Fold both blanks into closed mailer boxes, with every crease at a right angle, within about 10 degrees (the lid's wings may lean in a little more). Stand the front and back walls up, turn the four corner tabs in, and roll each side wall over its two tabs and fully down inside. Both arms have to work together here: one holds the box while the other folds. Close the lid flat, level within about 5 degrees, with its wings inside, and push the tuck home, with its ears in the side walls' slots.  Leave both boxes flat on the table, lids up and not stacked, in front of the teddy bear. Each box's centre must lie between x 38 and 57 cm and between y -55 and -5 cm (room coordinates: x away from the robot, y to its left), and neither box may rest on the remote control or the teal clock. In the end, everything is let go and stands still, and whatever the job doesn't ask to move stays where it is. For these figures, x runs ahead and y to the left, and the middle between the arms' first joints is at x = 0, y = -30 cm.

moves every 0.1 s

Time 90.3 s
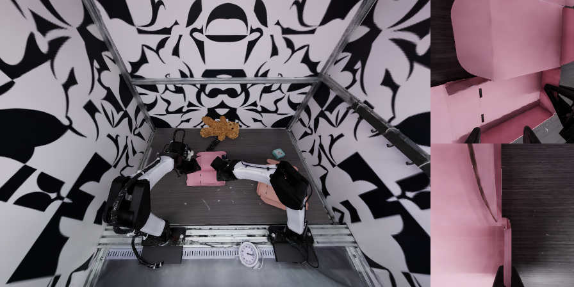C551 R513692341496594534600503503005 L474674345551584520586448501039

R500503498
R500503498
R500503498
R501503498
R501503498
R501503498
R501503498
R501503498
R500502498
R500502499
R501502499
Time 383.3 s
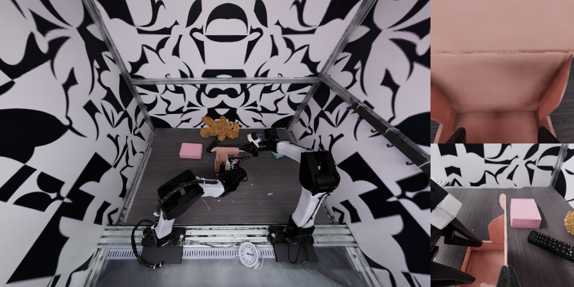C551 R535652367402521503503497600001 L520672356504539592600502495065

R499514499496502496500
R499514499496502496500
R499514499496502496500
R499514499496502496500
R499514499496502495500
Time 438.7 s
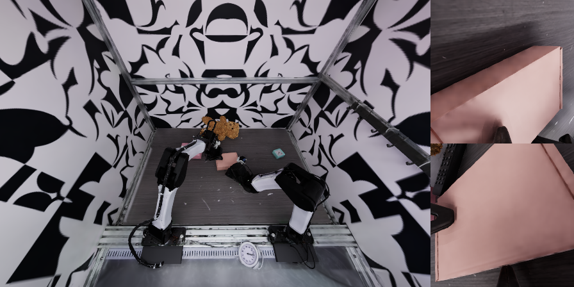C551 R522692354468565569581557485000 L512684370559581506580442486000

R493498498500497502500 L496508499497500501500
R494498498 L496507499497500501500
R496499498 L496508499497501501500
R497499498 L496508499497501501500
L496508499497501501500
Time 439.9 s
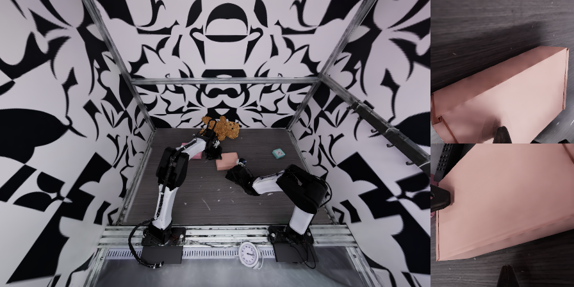C551 R521692348464566566582556489001 L510684371555584506584446491001

R529483471497474484510 L495457507509474494510
R537480477497471483518 L490452495511470493517
R543483479495471483509 L489448490512470493509
R540488477491478490521 L493448488515480492521
R536490475487485497516 L493452485516489493516
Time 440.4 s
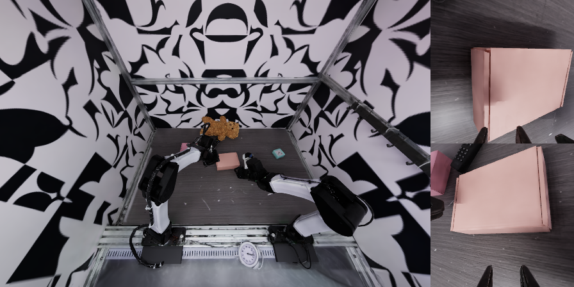C551 R534679346456569557588546512030 L503678361548584526584448514030

R533490475485489501524 L490457484516492494523
R531487475485490503516 L488460484516493495515
R532485485487491504538 L486466475518491498538
R533481496490493506530 L484471466521490500531
R527483502494496504531 L491476465517494500531
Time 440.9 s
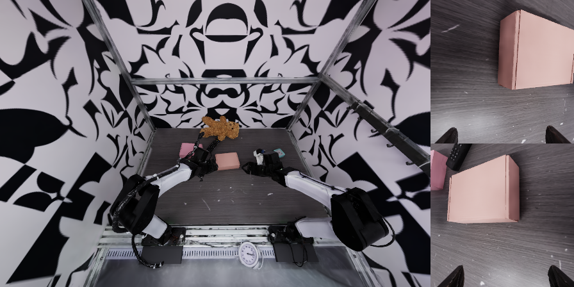C551 R549673347451573548585551510082 L494676344540582540586451515083

R519487501497499503516 L499477473514498499515
R507493494497498501509 L506475495511499497508
R501494492497498501500 L507477504509499496500
R501494493 L507478508507499495500
R501493494 L507478508507500494500
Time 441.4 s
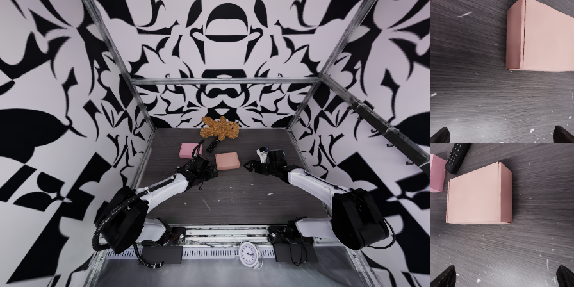C551 R552672347450573546585552510094 L492675339536581545587453513094

R501493495 L508479507506501494500
R501493495 L508479506506501494500
R501494496 L508480506505501495500
R500497497 L507484504504501496500
R500500497 L506490503502501497500
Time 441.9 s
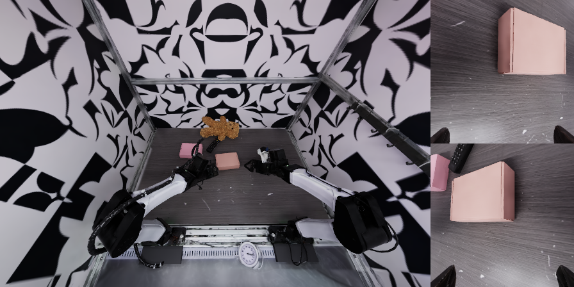C551 R552670346449573545584553510094 L493672340539578549586450512094

R500501499 L505493503
L504495502
L503495502
L502496502
L501498501
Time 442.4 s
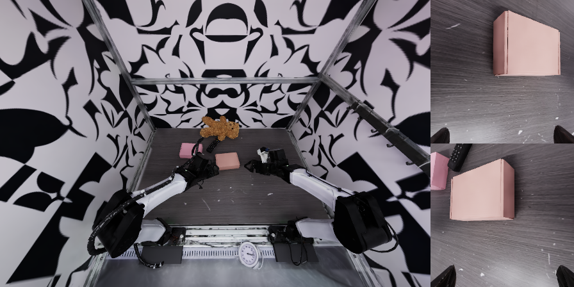C551 R552670346449573545584553510094 L494670341540577550585449511094

hold
hold
hold
hold
hold
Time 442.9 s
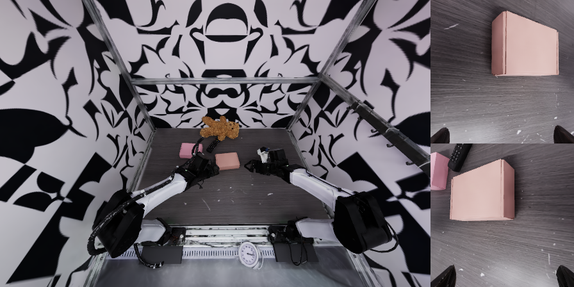C551 R552670346449573545584553510094 L494670341541577550585448511094

hold
hold
hold
hold
hold
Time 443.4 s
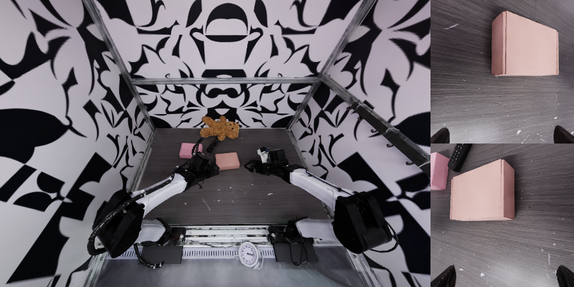C551 R552670346449573545584553510094 L494670341541577550585448511094

hold
hold
hold
hold
hold
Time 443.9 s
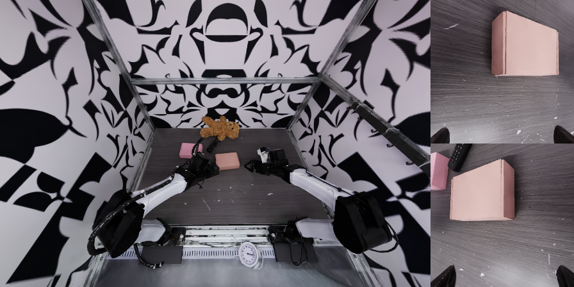C551 R552670346449573545584553510094 L494670341541577550585448511094

done
